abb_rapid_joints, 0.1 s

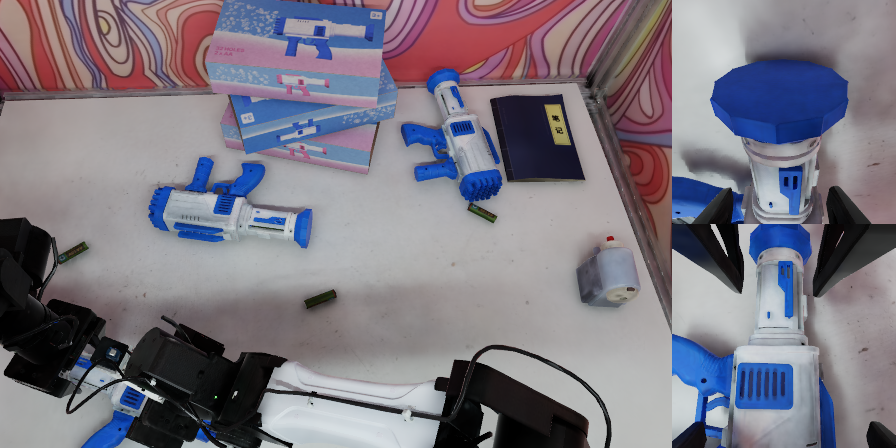R joints 70 119 79 -9 -1 -1, 188 196 71, 22 62 -75, 94 -34 0, 92. L joints 4 87 52 -61 8 -65, 219 298 64, -9 -14 -99, 94 -33 -4, 56. Camera 20 -17 795, 49 -3 -87, -3 -100 2
T_ROB_R: MoveAbsJ [69.9,119.0,79.5,-9.2,-0.8,-0.8], vmax, fine, tool0;
T_ROB_R: g_MoveTo 92.3;
T_ROB_L: MoveAbsJ [4.0,86.9,52.0,-60.6,7.9,-65.3], vmax, fine, tool0;
T_ROB_L: g_MoveTo 56.4;

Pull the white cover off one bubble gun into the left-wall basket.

T_ROB_R: MoveAbsJ [70.1,121.4,79.7,-8.1,-0.7,-0.6], vmax, fine, tool0;
T_ROB_R: g_MoveTo 92.8;
T_ROB_L: MoveAbsJ [3.5,87.6,51.4,-60.2,7.9,-65.4], vmax, fine, tool0;
T_ROB_L: g_MoveTo 55.8;
